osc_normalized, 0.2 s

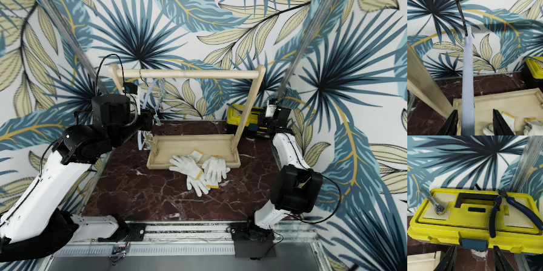R 518 -413 265, 89 -6 -45, -8 -100 -1, 41. L 347 146 449, 92 -10 -37, -11 -99 -1, 39. Camera -40 -60 796, 62 -2 -78, -1 -100 2

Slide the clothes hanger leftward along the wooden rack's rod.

[0.000, 0.000, 0.000, 0.000, 0.000, 0.000, 0.08, -0.174, 0.020, 0.114, -0.002, -0.033, 0.001, 0.11]
